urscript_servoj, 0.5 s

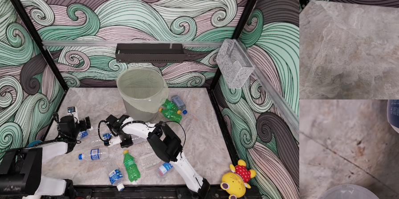R joints 54 133 105 -58 3 -53, 279 62 17, 10 2 -99, 95 29 10, 48. L joints 3 82 26 28 -7 -3, 384 335 112, 88 15 -46, 16 -99 -1, 94. Camera -128 -64 881, 65 -1 -76, -1 -100 1
servoj([0.9461, 2.3275, 1.8255, -1.0055, 0.0568, -0.9212]) # right
rq_move(125) # right
servoj([0.0453, 1.4377, 0.4598, 0.4935, -0.1271, -0.0598]) # left
rq_move(0) # left

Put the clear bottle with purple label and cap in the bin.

servoj([0.9560, 2.2876, 1.8253, -1.0127, 0.0986, -0.8919]) # right
rq_move(242) # right
